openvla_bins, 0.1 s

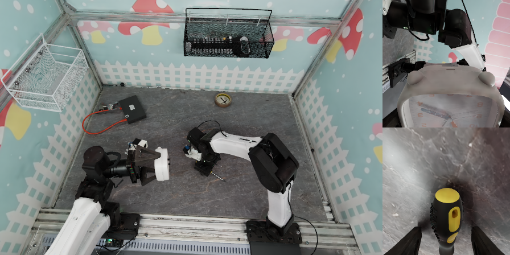R 66 184 918, -2 57 82, 54 -68 49, 54. L -109 122 667, 99 -7 7, 0 -72 -69, 92. Camera 875, 2 -57 -82

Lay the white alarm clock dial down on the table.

129 128 128 128 129 129 119 128 128 128 128 128 128 141
